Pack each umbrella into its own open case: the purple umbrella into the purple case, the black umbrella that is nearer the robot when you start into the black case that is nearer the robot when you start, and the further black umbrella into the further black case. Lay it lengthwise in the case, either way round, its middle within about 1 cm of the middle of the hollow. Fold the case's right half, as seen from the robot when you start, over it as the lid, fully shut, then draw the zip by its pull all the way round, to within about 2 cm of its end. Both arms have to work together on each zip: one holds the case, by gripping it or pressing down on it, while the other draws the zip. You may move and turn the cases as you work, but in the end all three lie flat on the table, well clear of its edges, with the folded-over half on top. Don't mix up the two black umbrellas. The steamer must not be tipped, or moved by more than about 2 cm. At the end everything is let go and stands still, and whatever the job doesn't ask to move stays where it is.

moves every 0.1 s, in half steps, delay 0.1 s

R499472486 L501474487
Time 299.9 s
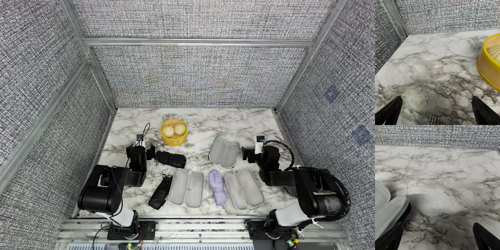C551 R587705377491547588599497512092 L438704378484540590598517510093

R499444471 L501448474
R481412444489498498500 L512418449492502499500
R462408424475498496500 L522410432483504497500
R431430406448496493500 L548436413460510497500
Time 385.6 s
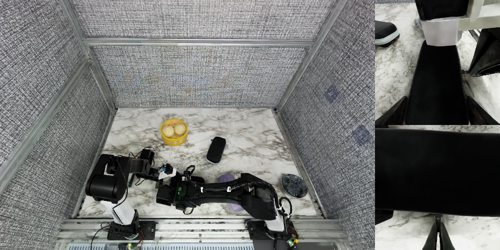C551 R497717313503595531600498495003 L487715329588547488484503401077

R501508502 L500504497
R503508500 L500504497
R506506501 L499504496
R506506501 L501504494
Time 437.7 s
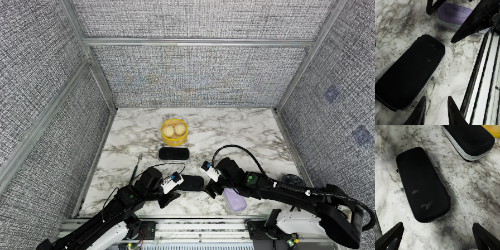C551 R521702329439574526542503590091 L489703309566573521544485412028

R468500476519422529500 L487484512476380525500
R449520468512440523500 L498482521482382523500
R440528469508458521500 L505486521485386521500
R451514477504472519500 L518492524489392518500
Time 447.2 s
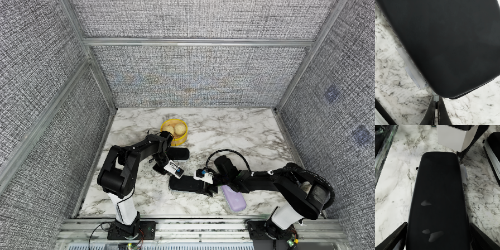C551 R510713327422562504503497600078 L473719342517597482437497422003

L514502505501528502497
L512504503501520502497
L515504504501516502497
L518504504502514503497
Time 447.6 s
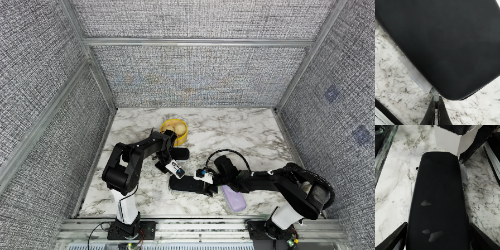C551 R510713327422562504503497600078 L475719344514597481428497430003

L517504503502512503497
L511504502501510502497
L507504500500506500497
L509504498
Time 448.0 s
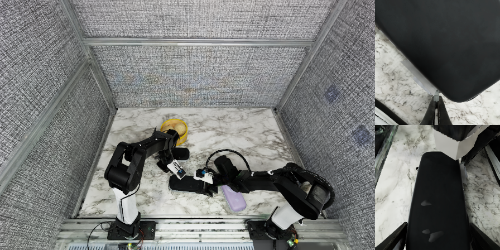C551 R510713327422562504503497600078 L476719345511598482425496434003

L509504498
L509504498
L506504498
L506504498
L506504498
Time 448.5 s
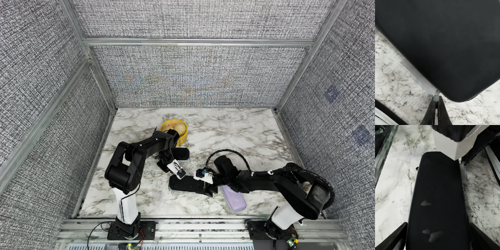C551 R510713327422562504503497600078 L476719345510598482424496435003

L506504498
L506504498
L506504498
L504504499
L504504499
L504504499
L506504498
L504502499
L502500499
L502500499500500497514
L502500499500500497512
L502498499500500497509
L496494498
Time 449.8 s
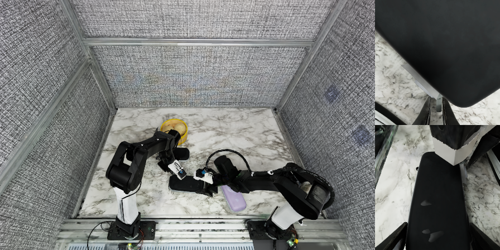C551 R510713327422562504503498600078 L477720345510598482423496436014

L492492496
L492492496
L490464500
L486434508
L489430508
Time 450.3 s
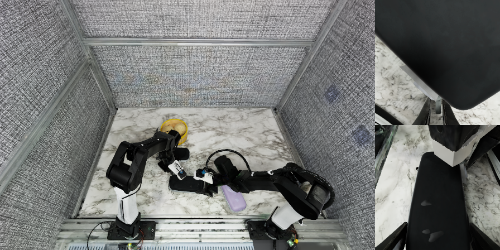C551 R510713327422562504503498600078 L477720345509598481423495436014

L478416514501494492500
L460416507496490488500
L455422503493488488500
R500480500 L455428496493480480500
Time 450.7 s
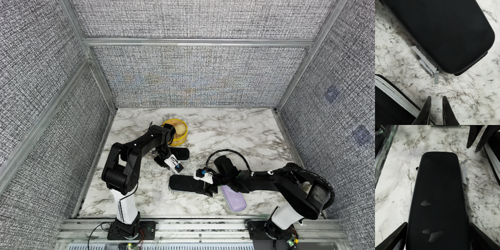C551 R510713327422562504503498600078 L472710348513597482426497432014

R500460500 L460436482491476474500
R500432500 L471448474489472471540
R497404502 L480462470488470469540
R492404506505500506490 L496478471488480474540
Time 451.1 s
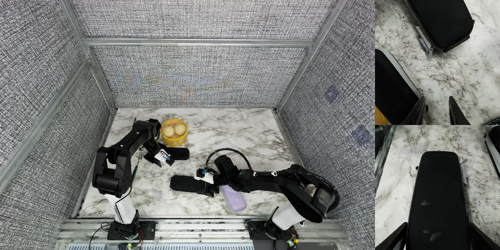C551 R512712326425566503504501600078 L465703348525595482437502422042

R482386513509498513490 L500482470489476471539
R471368519513496521490 L498480474489470468530
R475364541515506524490 L494478472490464465512
R481364561520514527490 L496474478491460464500
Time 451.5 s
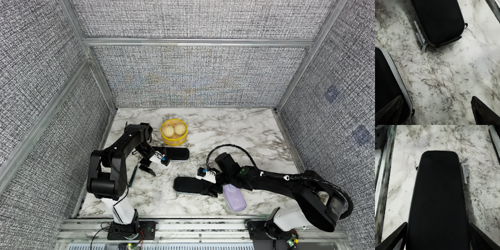C551 R516707324431573500506506600078 L462703342541589479450503413091

R497382584523528528490 L500476483493462463500
R506396600523538528490 L501476484494462465500
R496402590524532529490 L504478492496472471500
R497402594524532529490 L502478493497472472500
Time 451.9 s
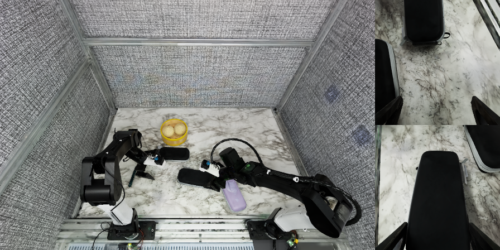C551 R521704332434574510520505598078 L461702338555582483466504406091

R501402599527534530490 L501478492498470470500
R494400594530530530490 L498480491498474474500
R497398601532534531490 L498478491497472472500
R499396607534536530490 L500478493497470472500
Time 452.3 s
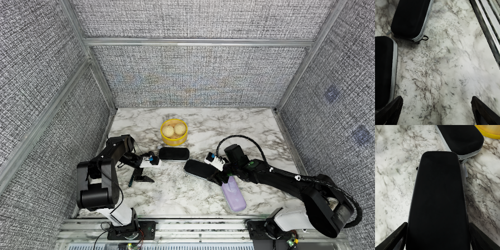C551 R527705340439576521538505592078 L460702335566574489480503402091

R495396601534530530490 L500480493497474475500
R500396609536534528490 L497480492497472475500
R501396616536538528490 L497478492497470472500
R490396604536528528490 L498480494498476477500
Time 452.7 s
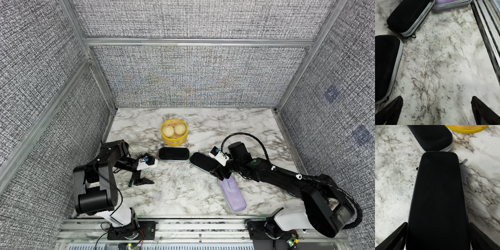C551 R534705349445577533555503583078 L459701332575566497495500400091

R483394595536522528490 L502480499501482482500
R482396600539522529490 L505480504503490488500
R488400613541530529490 L505484504503494490500
R485400608540526528490 L504484505502496493500
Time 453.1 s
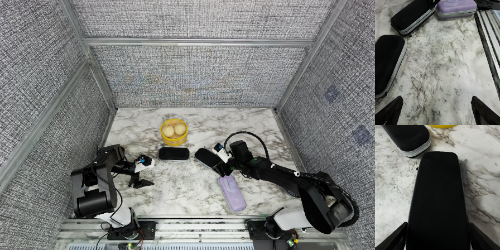C551 R538707353450578539564503577078 L459701332579562500501499400091

R479424593540518528490 L502486503502496493500
R471448576539508526490 L502486503504496495500
R470450567536504526490 L502488503
R474462556534502522490 L503492500
